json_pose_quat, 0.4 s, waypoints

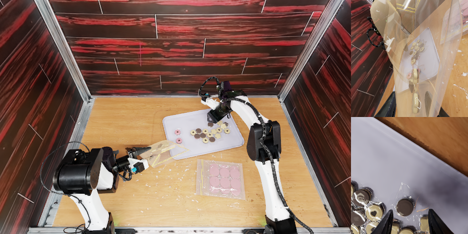R 546 -140 53, 27 27 -92, 70 -71 0, 45. L 310 164 107, 47 -88 -10, -61 -24 -76, 36. Camera -126 52 899, 63 0 -78, 0 -100 0
{"right": {"position": [0.546, -0.140, 0.053], "rotation": [0.076, -0.907, -0.371, -0.182], "gripper": 0.045}, "left": {"position": [0.310, 0.164, 0.107], "rotation": [0.071, 0.418, -0.611, 0.669], "gripper": 0.036}}

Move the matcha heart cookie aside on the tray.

{"right": {"position": [0.540, -0.138, 0.041], "rotation": [0.072, -0.910, -0.373, -0.165], "gripper": 0.047}, "left": {"gripper": 0.032}}
